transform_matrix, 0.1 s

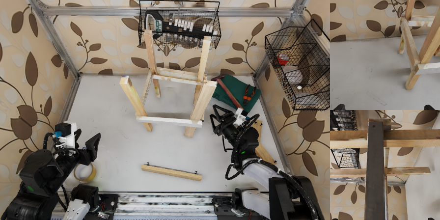R 338 -206 203, 87 50 2, 4 -4 -100, 76. L 169 260 315, 93 -25 -29, -24 -97 7, 67. Camera -98 -1 873, 55 1 -83, 2 -100 0
right matrix: 0.497 0.042 0.867 0.338 -0.866 -0.040 0.499 -0.206 0.056 -0.998 0.016 0.203; gripper: 0.076
left matrix: 0.294 -0.237 0.926 0.169 -0.001 -0.969 -0.247 0.260 0.956 0.072 -0.285 0.315; gripper: 0.067

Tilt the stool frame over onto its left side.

right matrix: 0.519 0.083 0.851 0.332 -0.853 -0.012 0.522 -0.200 0.053 -0.997 0.064 0.212; gripper: 0.075
left matrix: 0.296 -0.237 0.925 0.169 -0.001 -0.969 -0.248 0.260 0.955 0.072 -0.287 0.314; gripper: 0.068
